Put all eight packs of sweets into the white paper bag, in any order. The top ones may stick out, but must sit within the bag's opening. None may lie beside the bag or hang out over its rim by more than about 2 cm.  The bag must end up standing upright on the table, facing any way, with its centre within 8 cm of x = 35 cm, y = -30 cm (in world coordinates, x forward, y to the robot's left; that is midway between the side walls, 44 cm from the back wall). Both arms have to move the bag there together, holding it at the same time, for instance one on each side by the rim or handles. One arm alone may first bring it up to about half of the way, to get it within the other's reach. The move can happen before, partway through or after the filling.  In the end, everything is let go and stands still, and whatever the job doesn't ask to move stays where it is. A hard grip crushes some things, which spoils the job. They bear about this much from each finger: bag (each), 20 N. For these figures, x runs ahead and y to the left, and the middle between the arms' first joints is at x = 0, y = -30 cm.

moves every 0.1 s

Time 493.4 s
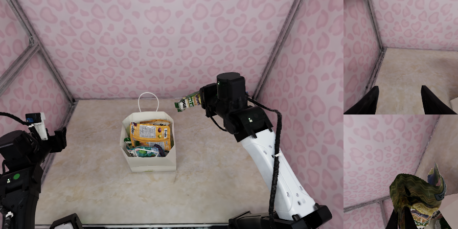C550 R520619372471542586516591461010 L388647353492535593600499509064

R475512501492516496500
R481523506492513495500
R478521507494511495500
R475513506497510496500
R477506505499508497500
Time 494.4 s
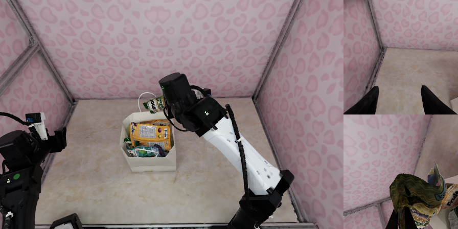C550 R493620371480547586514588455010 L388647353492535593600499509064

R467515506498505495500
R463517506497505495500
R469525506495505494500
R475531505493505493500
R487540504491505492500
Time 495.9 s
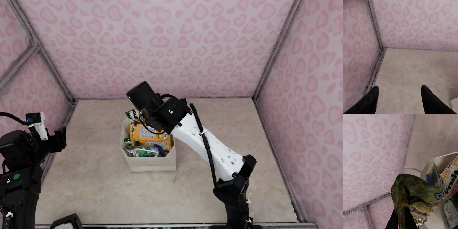C550 R476635370483559579517581443010 L388647353492535593600499509064

R501527504495502495500
R502522505496502496500
R502520504497502496500
R502520504497501495500
R503520504497501495500
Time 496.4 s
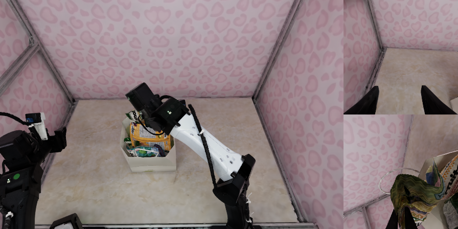C550 R476636371483560579516580443010 L388647353492535593600499509064

R504519503496501495500
R504518503496501494500
R504517501496501494500
R503516501497501495500
R501513501498501496500
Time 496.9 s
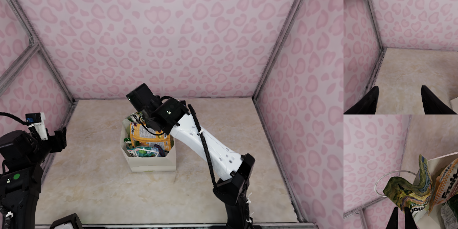C550 R476639371485562577518579441009 L388647353492535593600499509064

R501510502498501497500
R500504502
R500501501
R500497501
R501494500
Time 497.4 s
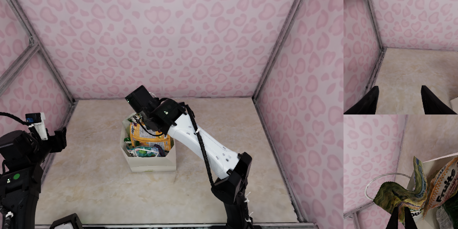C550 R476642371487564576520577439009 L388647353492535593600499509064

R501494500
R501497500
R501497500
R500497500
R500497500
hold
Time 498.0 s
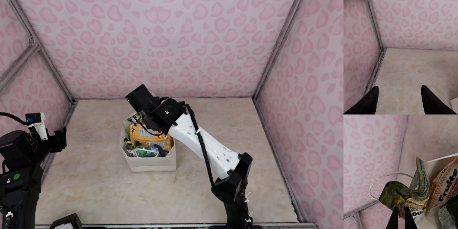C550 R477641371487563577519578440009 L388647353492535593600499509064

hold
hold
hold
R499499498499492500517
R499497497498484501517
R498495496497476501509
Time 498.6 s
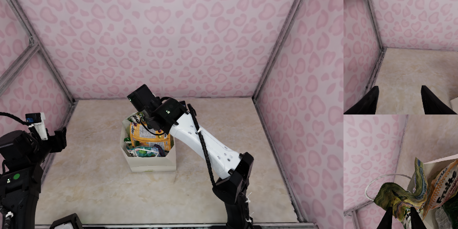C550 R477642372484565574523576439025 L388647353492535593600499509064

R496488493498472503500
R492484491499469505500
R489485488499467505500
R488489489499474504500
R488492490500481503500
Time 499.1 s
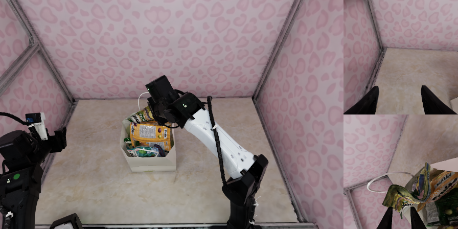C550 R479640371464567564537574444025 L388647353492535593600499509064

R489493491501488502500
R492492492501491503500
R494492494501494503500
R495492495502495503500
R496492496502496502500
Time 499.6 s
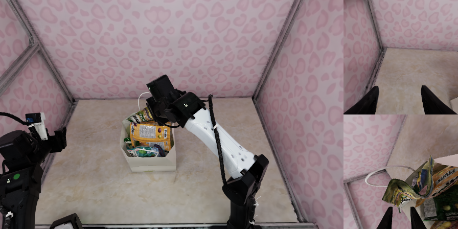C550 R477640370458567561540574446025 L388647353492535593600499509064

R498493497502498502500
R499495498
hold
hold
R499503500
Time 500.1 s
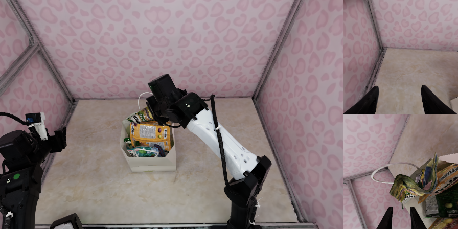C550 R477638369456565562540576448025 L388647353492535593600499509064

R500503500
hold
hold
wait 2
R496500504498501499500
R493500507495502498500
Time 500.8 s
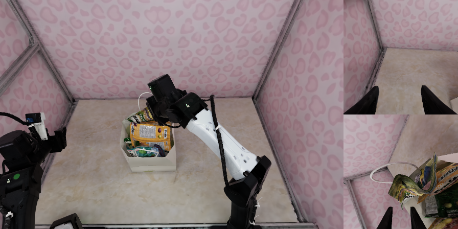C550 R476637370456565562540576448025 L388647353492535593600499509064

R491503510494502497500
R491515510492503496500
R495528507491502494500
R496528506492502494500
R497523506495502496500
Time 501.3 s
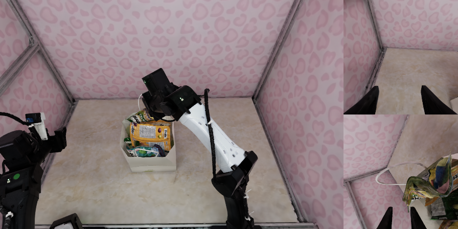C550 R473637373457568560540573445025 L388647353492535593600499509064

R496518508496502498500
R496518508497502498500
R495519510497502498500
R494520510497501498500
R495520510497502498500
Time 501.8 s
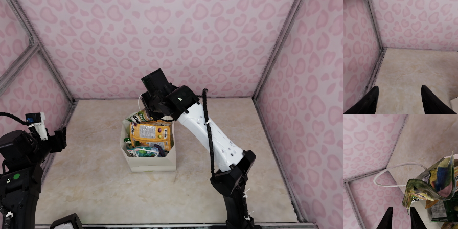C550 R472638373458568560540573445025 L388647353492535593600499509064

R496518509497501498500
R497517508497501498500
R497516507497501498500
R497517507497501498500
R497514506497501498500
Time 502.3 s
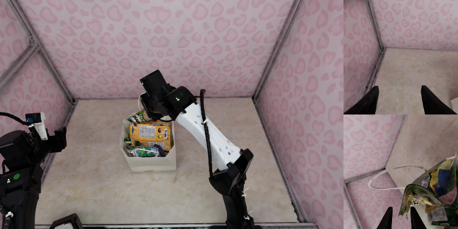C550 R471641375458569559541572444025 L388647353492535593600499509064

R499509503
R500502501
R502498499
R502498499
R502498498
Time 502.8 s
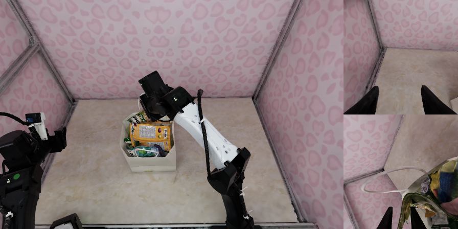C550 R471643375459570558541571443025 L388647353492535593600499509064

R501499499
hold
hold
hold
hold
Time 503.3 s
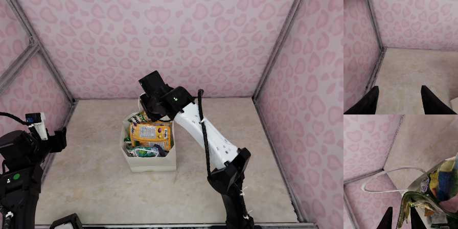C550 R471643375459571558541571443025 L388647353492535593600499509064

hold
R500500500500500500495
R500500500500500500495
R500500500500500500494
R500500500501500500494
R500499501501500501494
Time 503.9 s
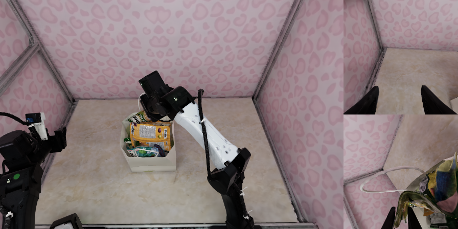C550 R471643375460571558542570443016 L388647353492535593600499509064

R499499501501500501494
R499498501501500501494
R500497501501500501495
R500497501
R500497500
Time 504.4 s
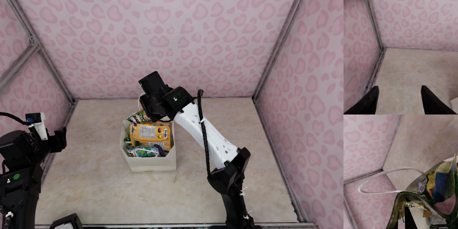C550 R471644375460571558542570442009 L388647353492535593600499509064

R500497500
R500496499
R500496499
R500496499
R501496499
R500496499
R500496499
R500496499
R501496499
R501496499
R501496499
R501497499
R501497499
R500497499
R500497499
R501497499
R501497500
R501497500
R500498500
R500498500
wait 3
R502492498500502503500
R504486496499504505500
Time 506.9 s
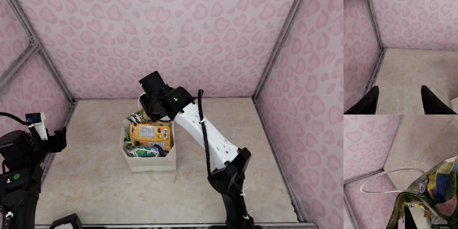C550 R471642375459570558541571442009 L388647353492535593600499509064

R506481495498506508500
R507478494497507510500
R508482492496508511500
R508486492494509511500
R508489492494510512500
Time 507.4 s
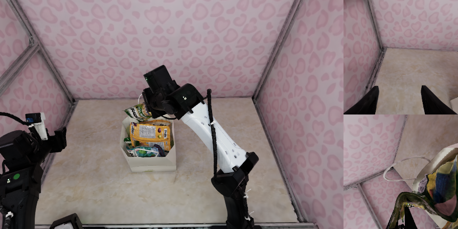C550 R473631372454564561525575440009 L388647353492535593600499509064

R507492493493510513500
R504499497494508509500
R500503501496506505500
R497508505497503502500
R496511506498502501500
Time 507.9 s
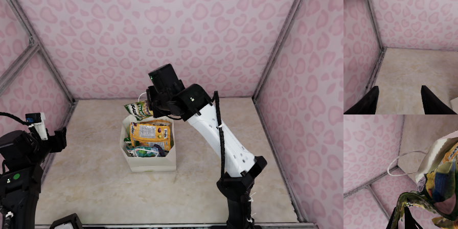C550 R475627369452562562514575435009 L388647353492535593600499509064

R496511506
R496511506
R497507505
R498505504
R498505503
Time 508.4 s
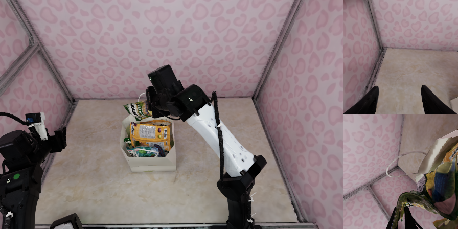C550 R475629370452562562513575435009 L388647353492535593600499509064

R499506502
R499504502
R500503501
hold
hold
R498500495496501501500
